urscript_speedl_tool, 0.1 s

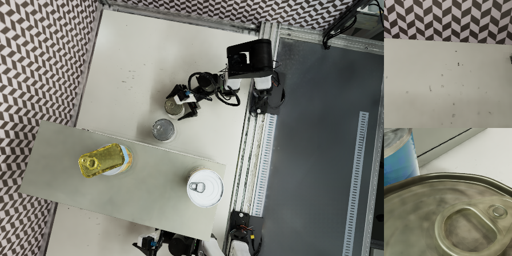R -76 979 179, -85 27 -45, -46 1 89, 94. L -202 918 -280, -98 16 9, 10 0 100, 95. Camera 1038, -1 100 10, 100 1 0

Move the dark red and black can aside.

speedl(in_tool([0.000, -0.001, 0.004, 0.00, 0.00, 0.00]), a=5) # right
rq_move(1) # right
speedl(in_tool([0.000, 0.000, 0.000, 0.00, 0.00, 0.00]), a=5) # left
rq_move(0) # left
